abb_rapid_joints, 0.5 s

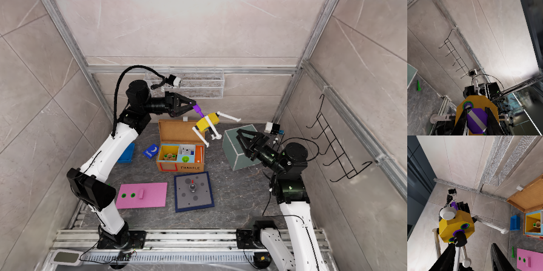R joints 1 45 55 -4 -43 79, 259 -188 444, 72 69 7, 22 -14 -97, 41. L joints -23 102 112 -4 66 -66, 351 -12 509, 0 -100 4, -48 4 87, 19. Camera -131 -48 905, 65 -1 -76, 0 -100 1
T_ROB_R: MoveAbsJ [1.1,45.3,55.0,-4.1,-43.0,78.9], vmax, fine, tool0;
T_ROB_R: g_MoveTo 40.7;
T_ROB_L: MoveAbsJ [-22.9,102.2,111.7,-3.6,66.2,-66.0], vmax, fine, tool0;
T_ROB_L: g_MoveTo 18.5;

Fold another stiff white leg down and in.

T_ROB_R: MoveAbsJ [1.1,45.2,55.5,-4.1,-43.0,78.8], vmax, fine, tool0;
T_ROB_R: g_MoveTo 41.4;
T_ROB_L: g_MoveTo 0.0;
